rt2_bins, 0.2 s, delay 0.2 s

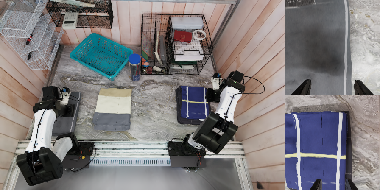R 250 -431 138, 33 3 -94, -7 -100 -6, 32. L 188 353 84, 33 7 -94, -6 -99 -10, 59. Camera -169 -47 950, 47 -1 -88, 0 -100 2

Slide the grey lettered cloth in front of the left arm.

0 128 128 128 128 128 128 160 128 121 116 128 127 129 78
